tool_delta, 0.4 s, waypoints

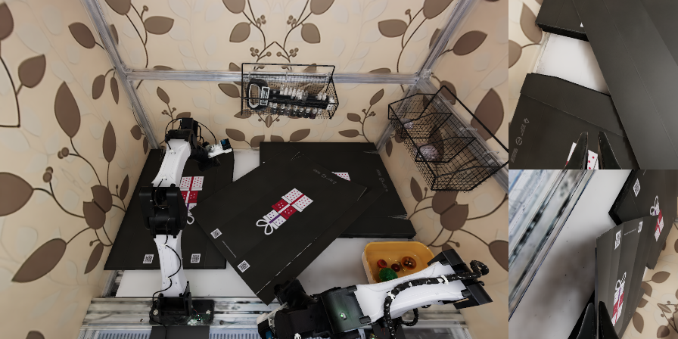R 75 723 159, -43 75 50, -48 -66 58, 2. L -145 703 619, 47 82 32, 31 19 -93, 9. Camera 885, 1 77 64, 100 -1 0

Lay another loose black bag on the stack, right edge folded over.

R514496511500531468498 L500500500500500500499
